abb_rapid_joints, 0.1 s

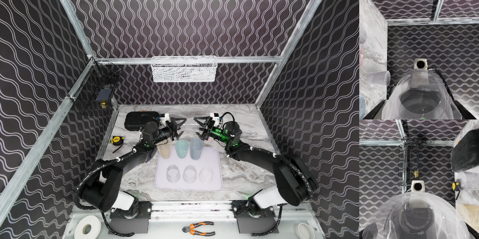R joints 27 86 43 44 -33 89, 347 -24 268, 50 87 2, 3 0 -100, 83. L joints -25 83 42 41 36 -90, 345 37 269, 50 -87 0, 0 -1 100, 70. Camera -123 58 881, 63 0 -77, -1 -100 -1
T_ROB_R: MoveAbsJ [27.4,85.6,43.0,43.6,-33.1,88.9], vmax, fine, tool0;
T_ROB_R: g_MoveTo 83.4;
T_ROB_L: MoveAbsJ [-25.4,83.0,41.7,41.3,35.8,-89.8], vmax, fine, tool0;
T_ROB_L: g_MoveTo 70.5;

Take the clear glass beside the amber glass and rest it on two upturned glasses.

T_ROB_R: g_MoveTo 79.3;
T_ROB_L: g_MoveTo 65.2;
